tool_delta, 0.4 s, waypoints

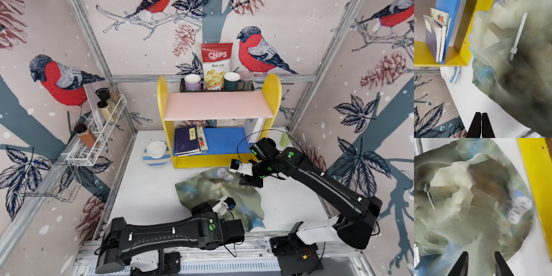R 155 656 352, -49 86 11, 17 -3 99, 25. L -13 671 247, -14 63 76, 46 72 -52, 0. Camera 890, 0 74 67, 100 0 0

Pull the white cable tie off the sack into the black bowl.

R547451527533489472499 L542543484491495528500
